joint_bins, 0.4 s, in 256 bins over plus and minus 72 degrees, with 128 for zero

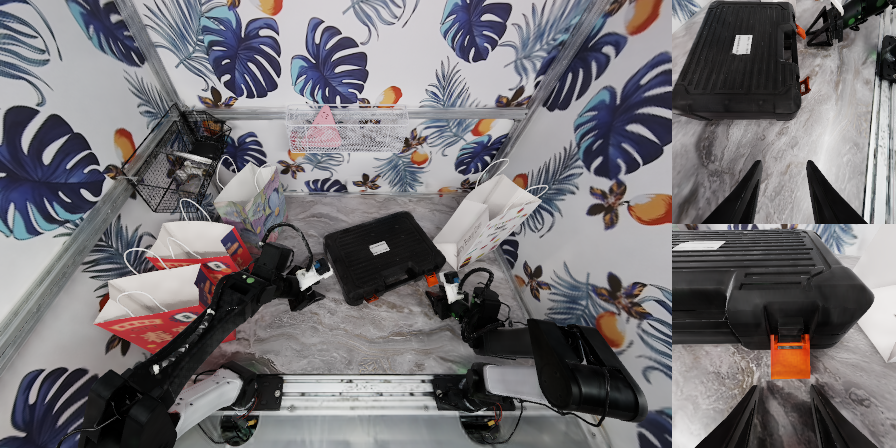R joints -8 81 4 42 -25 -15, 282 -273 18, 78 32 -53, 36 -93 -2, 52. L joints -24 66 45 -35 31 36, 231 111 145, 24 -66 -71, -93 -36 2, 47. Camera -55 58 798, 63 0 -78, 0 -100 0

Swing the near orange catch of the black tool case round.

128 129 128 130 129 128 79 128 128 128 128 128 128 128
